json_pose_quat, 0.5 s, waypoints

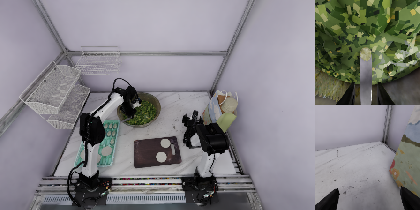R 412 -328 83, 92 -33 -19, -33 -94 2, 93. L 400 125 109, 5 -3 -100, -66 -76 -1, 29. Camera -131 -60 876, 64 -1 -77, -1 -100 0
{"right": {"position": [0.412, -0.328, 0.083], "rotation": [0.116, 0.762, -0.122, 0.625], "gripper": 0.093}, "left": {"position": [0.400, 0.125, 0.109], "rotation": [0.004, 0.936, -0.350, 0.030], "gripper": 0.029}}

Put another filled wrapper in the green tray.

{"left": {"position": [0.391, 0.131, 0.103], "rotation": [0.005, 0.937, -0.348, 0.003], "gripper": 0.046}}
